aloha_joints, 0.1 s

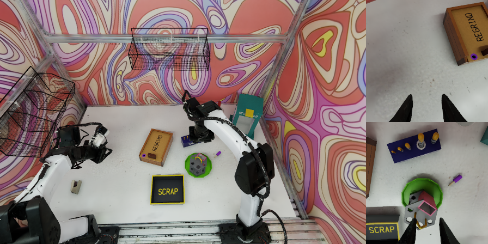R joints 29 107 102 -77 8 27, 343 -144 174, 18 -6 -98, 2 -100 7, 31. L joints 10 73 49 -32 26 34, 326 289 144, 57 -34 -75, -51 -86 0, 35. Camera -124 -49 874, 64 -2 -77, -3 -100 0
[0.170, 1.271, 0.857, -0.562, 0.455, 0.591, 0.39, 0.503, 1.865, 1.782, -1.347, 0.147, 0.467, 0.35]

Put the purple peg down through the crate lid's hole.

[0.170, 1.271, 0.857, -0.562, 0.455, 0.591, 0.39, 0.473, 1.773, 1.659, -1.181, 0.161, 0.609, 0.35]
